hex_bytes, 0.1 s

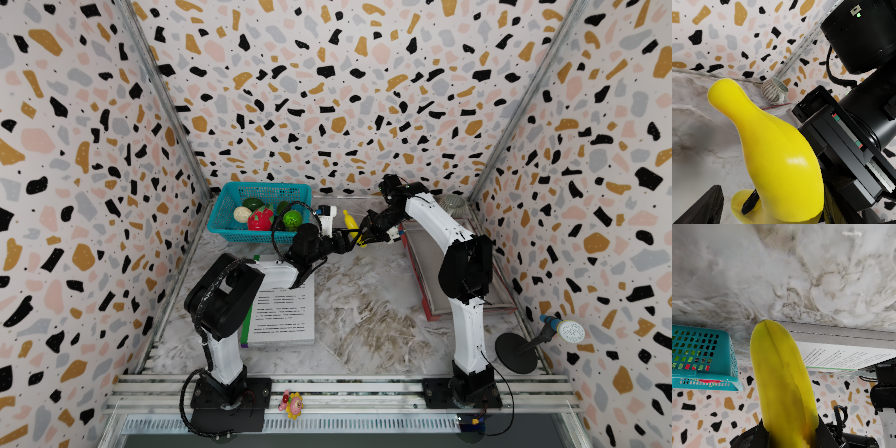R 94 708 539, -64 76 -8, 18 5 -98, 24. L 68 674 543, 79 11 60, 52 -64 -57, 63. Camera 862, 2 76 65, 100 -2 0

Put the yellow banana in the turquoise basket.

7FF8027F07F18097F1CD88057FE80180080080071B
